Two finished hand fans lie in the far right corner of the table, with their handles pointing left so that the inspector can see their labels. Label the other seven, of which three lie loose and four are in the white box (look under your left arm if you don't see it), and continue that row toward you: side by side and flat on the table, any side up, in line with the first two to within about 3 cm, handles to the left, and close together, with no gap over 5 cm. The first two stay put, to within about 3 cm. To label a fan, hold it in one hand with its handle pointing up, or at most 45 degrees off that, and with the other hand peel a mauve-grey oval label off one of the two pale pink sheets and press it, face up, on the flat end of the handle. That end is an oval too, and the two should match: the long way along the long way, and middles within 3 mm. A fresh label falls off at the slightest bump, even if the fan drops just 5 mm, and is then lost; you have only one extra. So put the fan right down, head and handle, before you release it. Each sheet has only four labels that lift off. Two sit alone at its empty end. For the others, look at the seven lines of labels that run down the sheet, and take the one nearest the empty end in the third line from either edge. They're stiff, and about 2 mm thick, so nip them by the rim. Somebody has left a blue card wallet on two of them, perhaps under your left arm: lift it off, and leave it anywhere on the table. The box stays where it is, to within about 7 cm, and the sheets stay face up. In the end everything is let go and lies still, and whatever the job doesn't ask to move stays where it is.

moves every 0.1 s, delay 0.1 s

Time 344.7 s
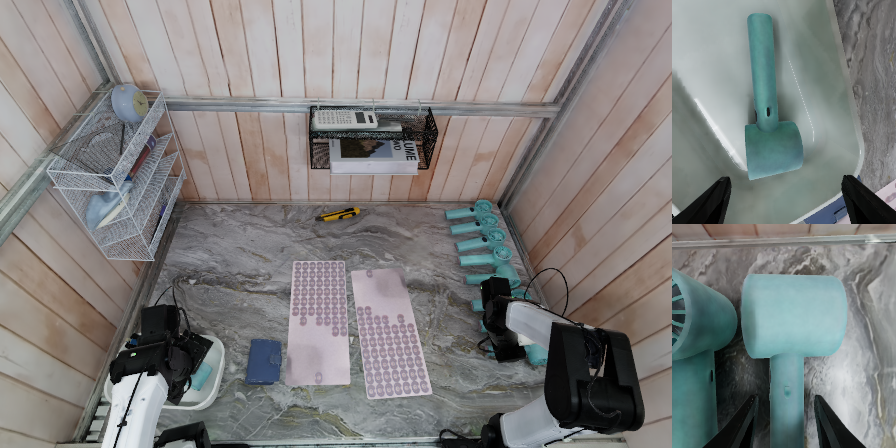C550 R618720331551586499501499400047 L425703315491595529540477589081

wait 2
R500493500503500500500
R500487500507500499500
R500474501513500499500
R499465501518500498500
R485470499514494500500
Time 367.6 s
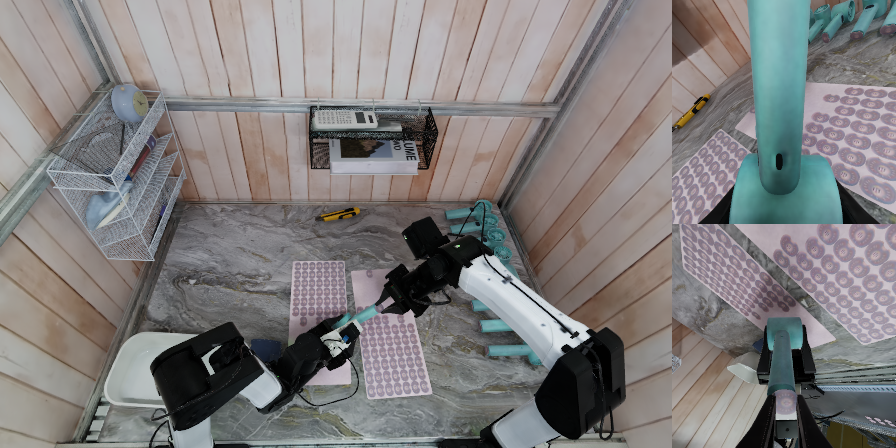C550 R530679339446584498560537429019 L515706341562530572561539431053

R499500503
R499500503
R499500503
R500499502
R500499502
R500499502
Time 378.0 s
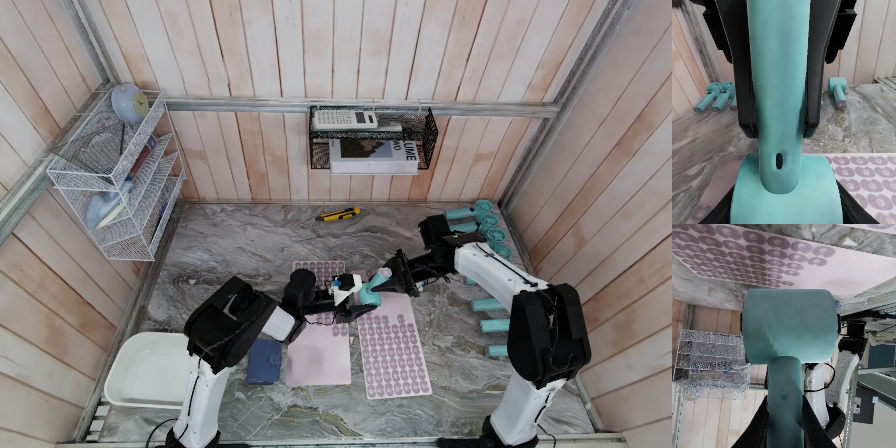C550 R526682355411545489518511402022 L529696356598508519518511402053

R502502501
R502502501
R502502501
R501502500
R501502500
R502502500
R502502500
R501502500
R501502500
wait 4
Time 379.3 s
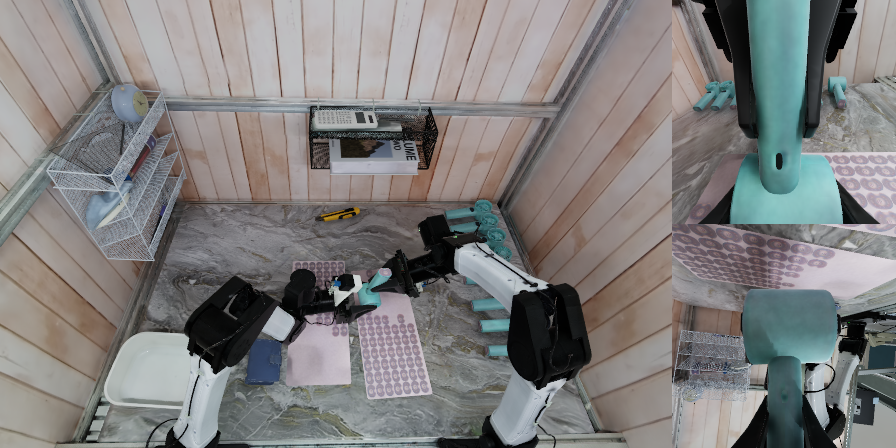C550 R526682355411545489518511402022 L529697356598508519518510402053

L500498500
hold
hold
hold
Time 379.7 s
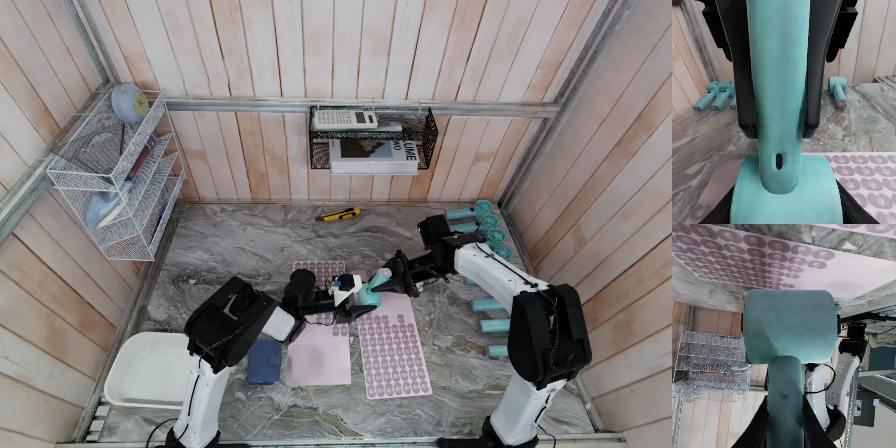C550 R526682355412546489518511402022 L529697356598508519518510402053

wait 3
L500498501
L500498500
hold
hold
L500498501501500500528
L500498501501500500528
L500498500501500500525
R496490498499498506490 L501498500
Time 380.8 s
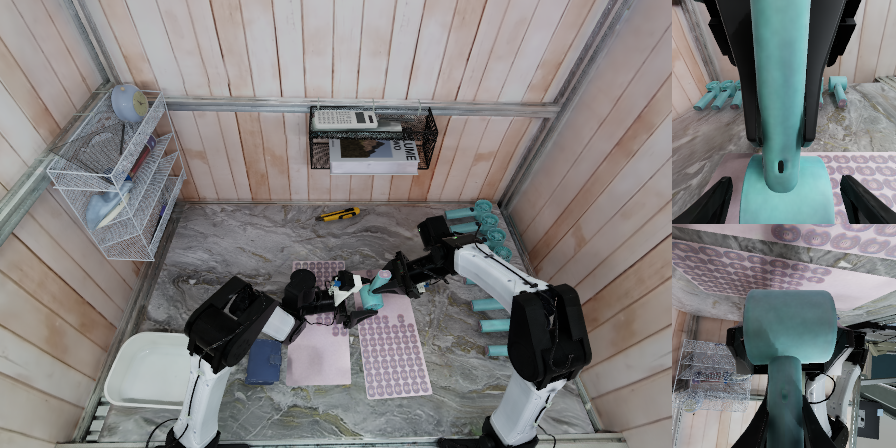C550 R527685355415551491517511402022 L529697357598508519518510402079

R495487498499498508490 L501498499
R494487497499498508490 L500498500
R494487497499497508490 L490498498499499501500
R495488498500498507490 L480497497499497501500
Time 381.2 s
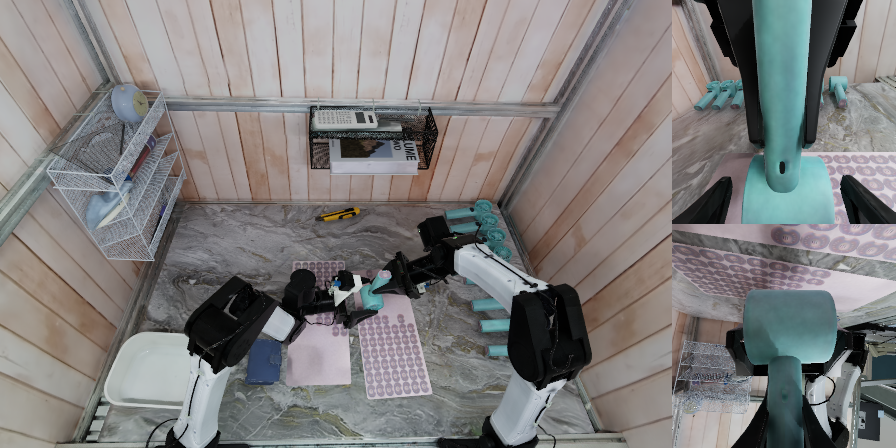C550 R527685355414551491517511402022 L529697357598508519518510402079

R496491499500498506490 L467497494497494502500
R497493500500499504490 L458498495496492502500
R498495501 L467500496497494502500
R505498498501500497490 L467501495497493502500
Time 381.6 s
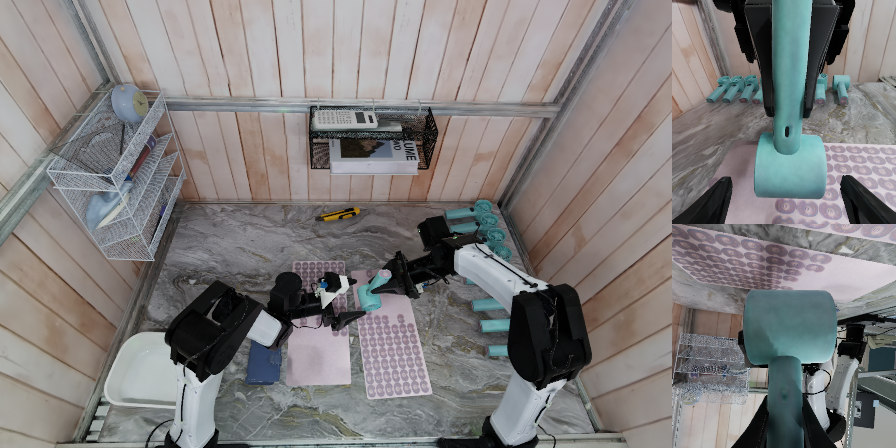C550 R526683354412546489518511402022 L520694355596510525525509403079

R512501495501501493490 L465502494497493502500
R513502495501501492490 L471504494497494502500
R524504491502503486490 L475502497498495501516
R534505486503504479490 L480502496498496501516
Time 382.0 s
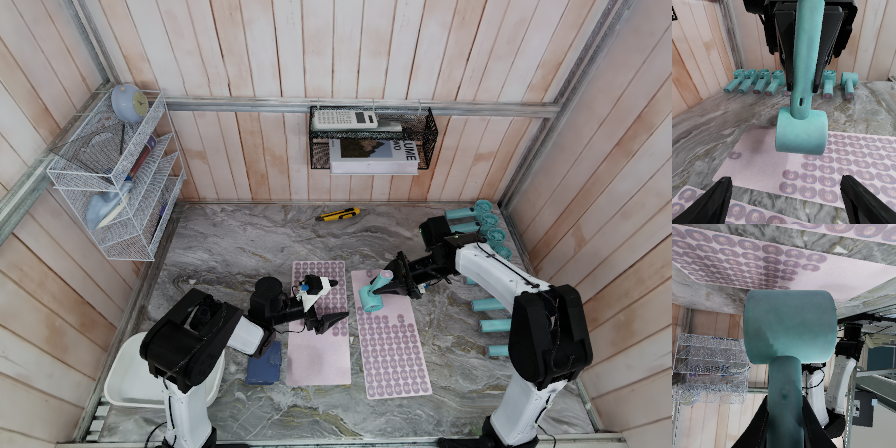C550 R528683353413548488519510402022 L510693353594511533532507406083

R544507481503504474490 L485505495498497502509
R549510476502505470490 L490504498
R540515479500503475490 L497504499
R541519477498503473490 L498507499
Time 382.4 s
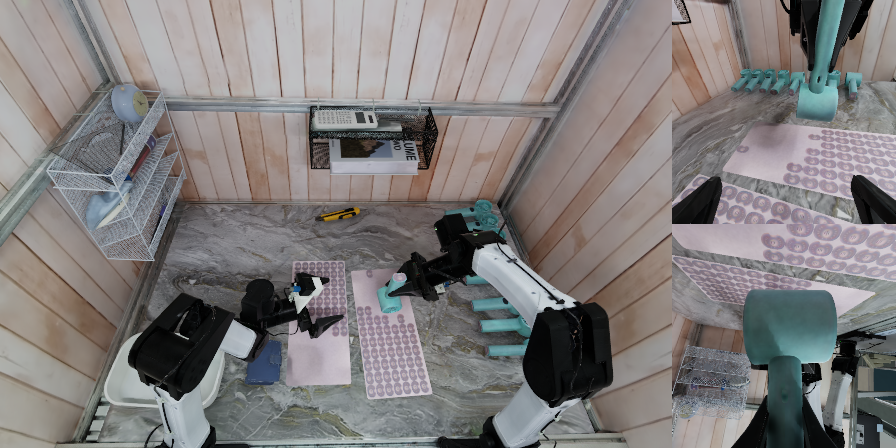C550 R537680350422562495517513402022 L506692353593511536535508407094

R545522476498504471490 L498507499
R539520479498504475490 L498508499497500501500
R544517477498504474490 L498507499
R547517477499504472490 L498506499
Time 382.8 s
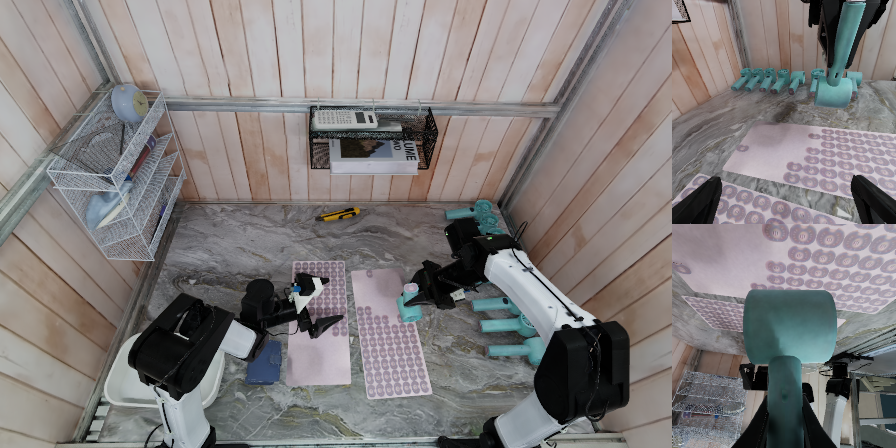C550 R547682345436577498516511402022 L505693353593512536535507407094

R541517480498503475490 L499505499
R545518477498504473490 L500504499
R548518476498504471490 L500503499
R543518479498504474490 L501503499
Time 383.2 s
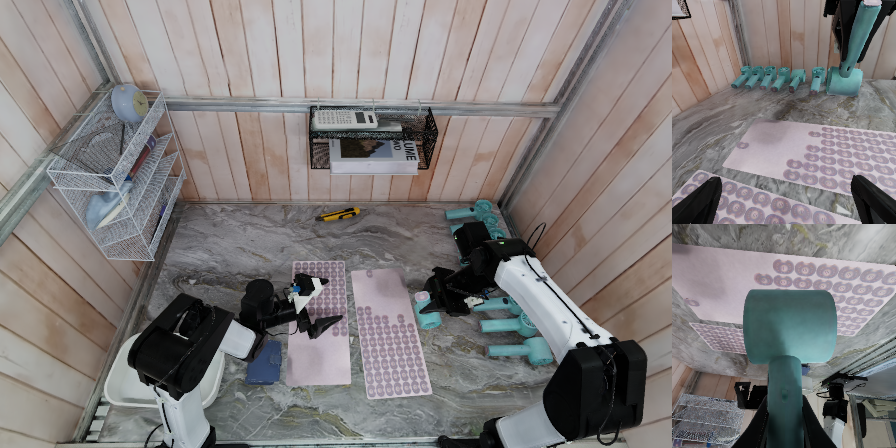C550 R555683341449586501515510402022 L505693353592513536535507407094

R547517477498504472490 L501503499
R551518477498504471490 L500503499
R546517479498504474490 L500502499
R549516478498505472490 L501502499
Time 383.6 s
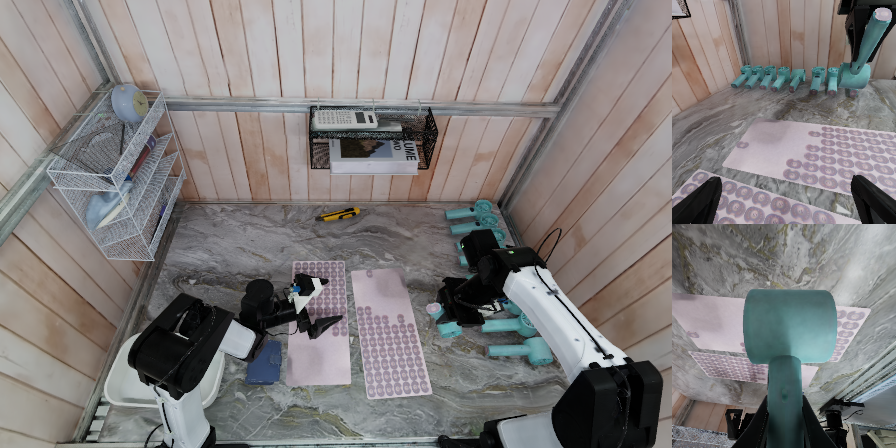C550 R564686336466594503514508401022 L505694353592513536535506407094

R552517477499504470490
R546516479498504473490
R550516478498505471490
R553516478499505469490
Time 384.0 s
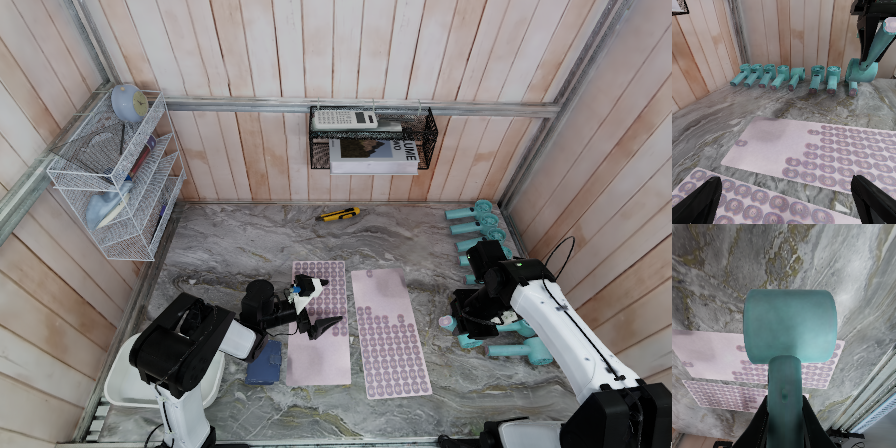C550 R573689331483598505513507401022 L505694353593513535535506407094

R548515481499505473490
R552514481500506471490
R555513482501506469490
R549513483500505471490
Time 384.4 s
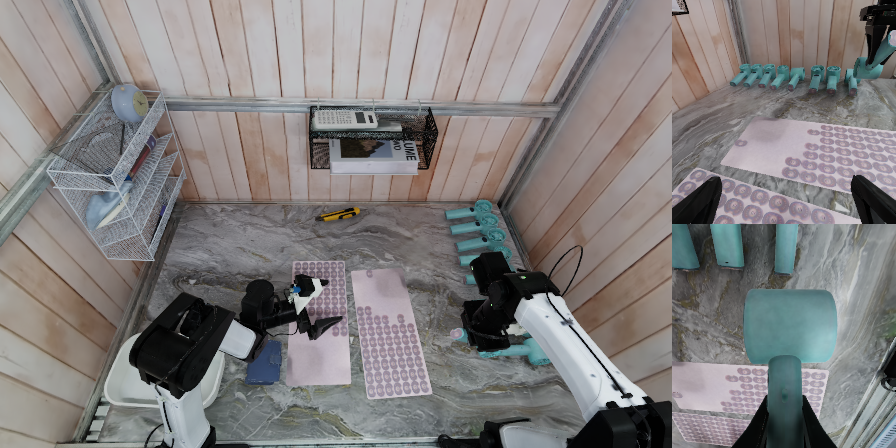C550 R582692326500600505511505401022 L505694352593513535535506406094

R552512482501506470490
R555512483502506468490
R551510484501506471490
R553509483501506469490
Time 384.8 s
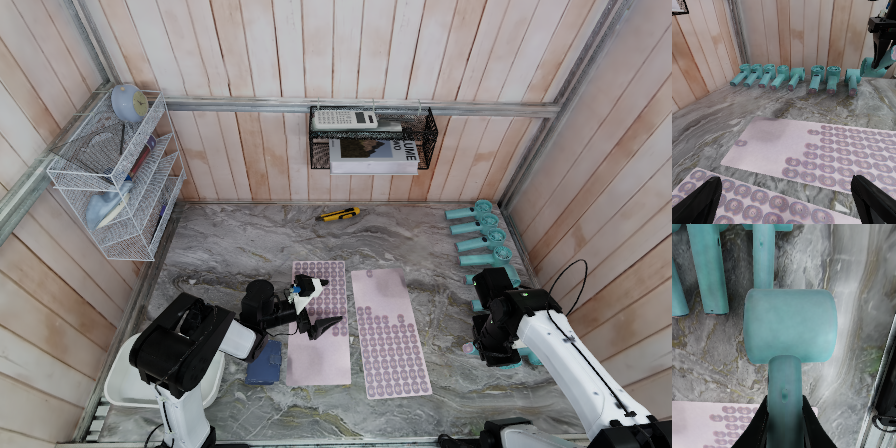C550 R593697319521598505509504400022 L505694352593513535535506406094

R556508484502506467490
R550507485501505470490
R553506484502505468490
R554505485503504467490
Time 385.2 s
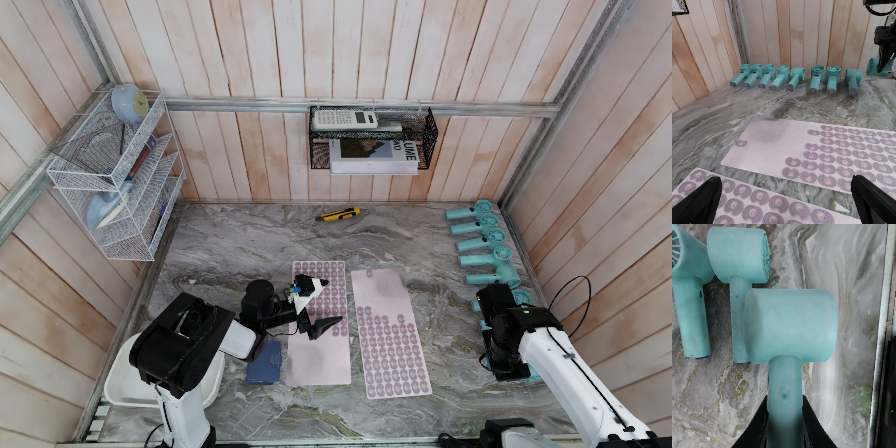C550 R602701316535593505505504400022 L505694353593513535535506406094

R550504485502504469490
R544506489503503471490
R538507495504502474490
R534509495505502476490
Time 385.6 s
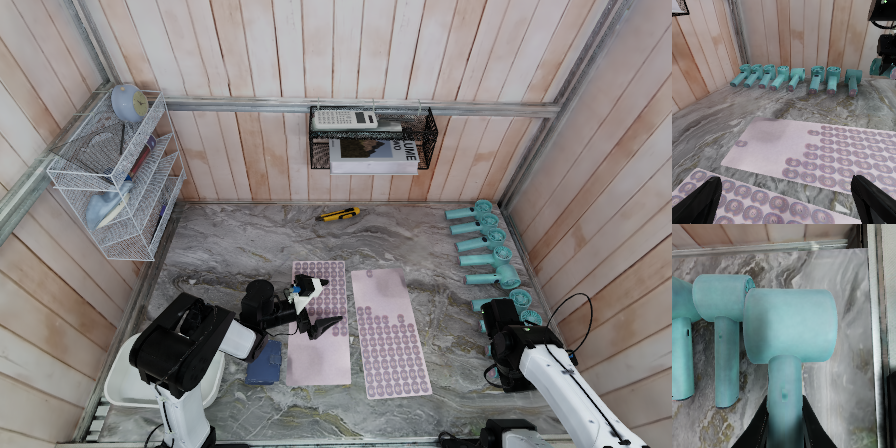C550 R610706312550586507503506400022 L505694353593513535535506407094

R531506496505503478490
R527499498505503480490
R524498499504503483490
R521498498503503484490
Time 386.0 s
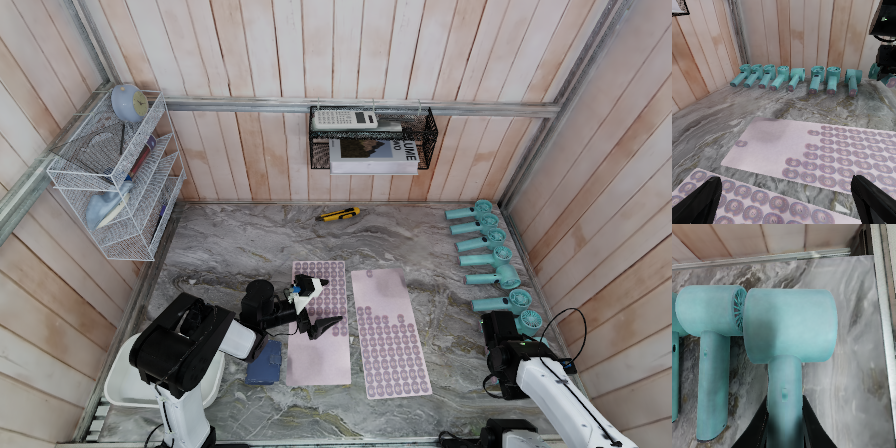C550 R614711312556582511503511401022 L505694353593513535535506407094

R519500497503503485490
R518500496502503485490
R518501495502503486490
R518500495502503486490
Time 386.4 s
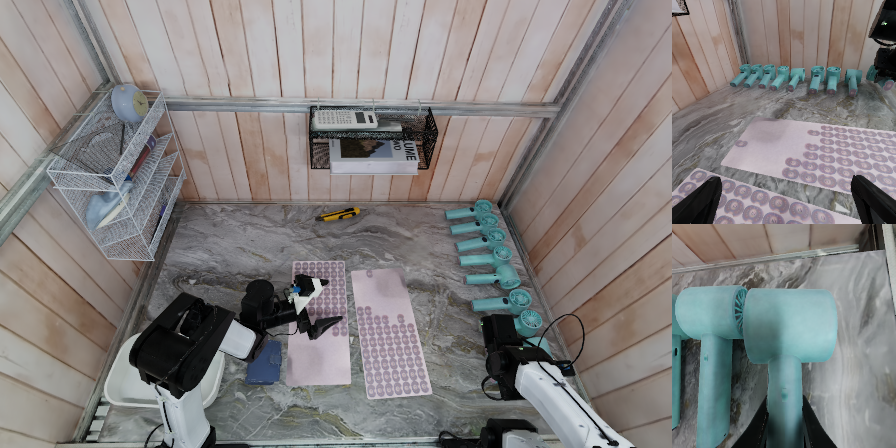C550 R615713313557581514503515401022 L505694353593513535535506407094

R518498494501503486490
R518495494500503486490
R517493494500503486490
R517493492499504486490
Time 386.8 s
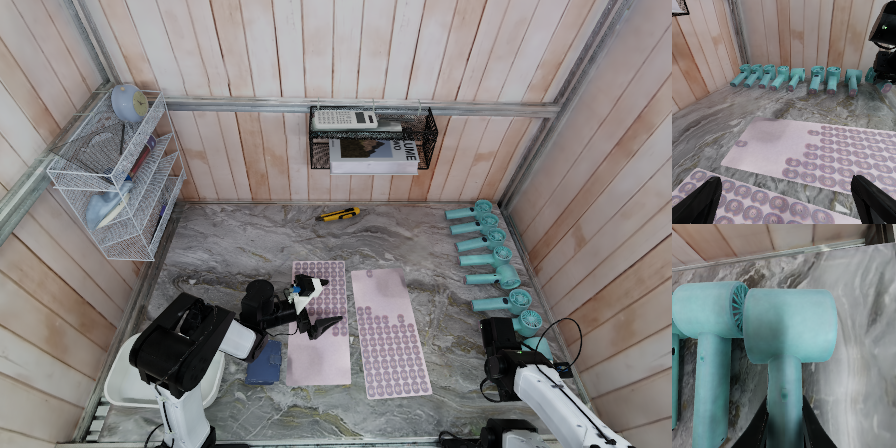C550 R615715313557580516504517402022 L505694353593513535535506407094

R517493491498504486490
R518493490498504486490
R516493491498504487490
R514493493499503489490
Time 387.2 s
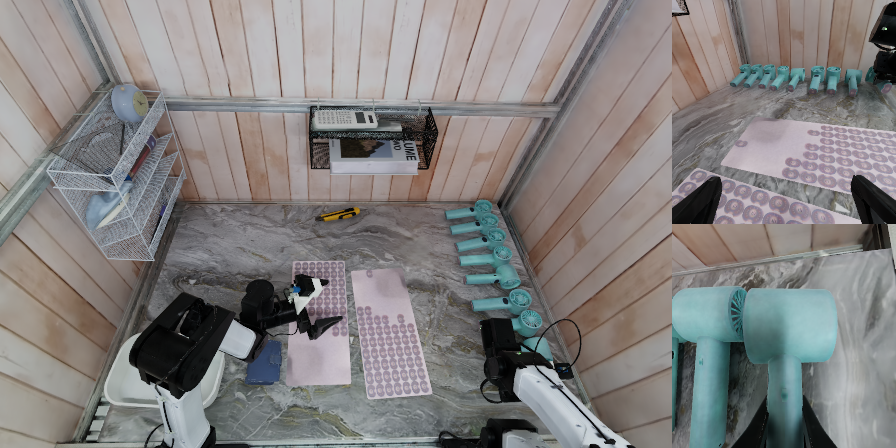C550 R616715312560578515504516401022 L505694353593513535535506407094

R512492496500503491490
R510493498500502493490
R507494499500501494490
R505496499500501496490
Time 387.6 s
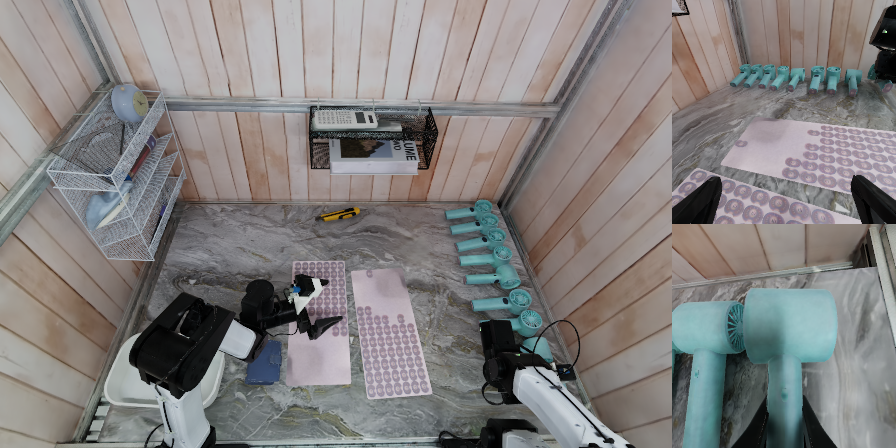C550 R618714311565575514503515401022 L505694353593513535535506407094

R502498499
hold
hold
hold
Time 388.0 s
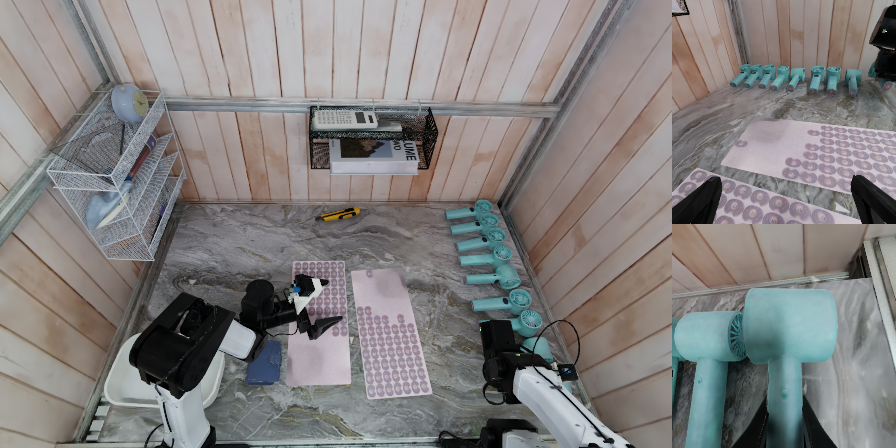C550 R619713311568573513503516401022 L505694353593513535535506407094

hold
R499504502498500501490
R499506503497500501490
R499506504497500501490
R499506506497500501490
R499505507497500501490
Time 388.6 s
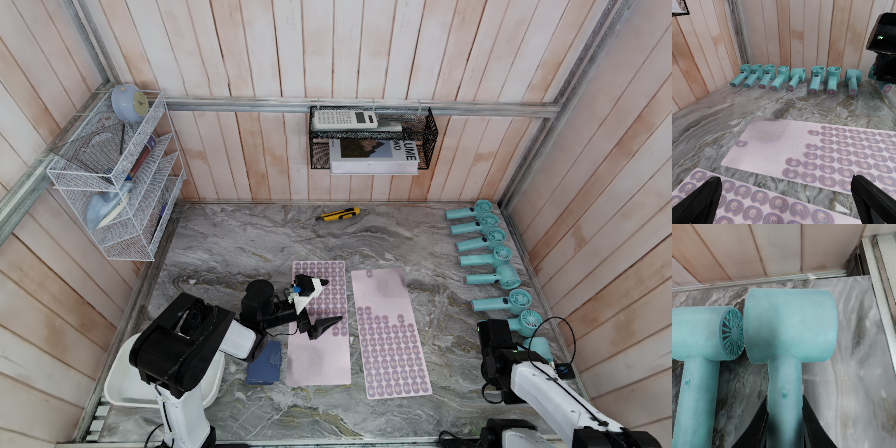C550 R619715311567573510502511401022 L505694353593513535535506407094

R499503508
R499502510499500501490
R498502512499500501490
R498502511
